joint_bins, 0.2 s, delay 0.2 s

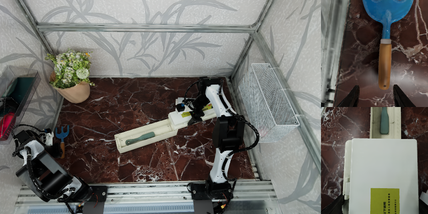R joints 4 114 103 -87 -31 -107, 341 -190 154, -17 49 -85, 95 32 0, 85. L joints 50 79 43 -41 10 34, 189 480 51, 25 5 -97, 25 -97 1, 48. Camera -136 -26 991, 54 -3 -84, -2 -100 3

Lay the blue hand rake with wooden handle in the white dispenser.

128 128 128 128 128 128 120 118 135 134 130 126 119 132
